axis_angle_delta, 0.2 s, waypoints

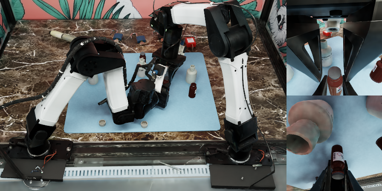R 283 -86 69, -18 9 -98, -50 -87 1, 34. L 274 -85 45, 86 -49 -16, -50 -87 -1, 25. Camera -576 -33 862, 69 2 -72, 3 -100 0

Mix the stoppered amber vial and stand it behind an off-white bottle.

right position: -0.1 -0.2 -0.1; rotation: -0.56 0.82 0.06 0.7; gripper: 3.4
left position: -0.1 -0.1 0.0; rotation: 0.36 0.12 0.92 0.4; gripper: 0.0
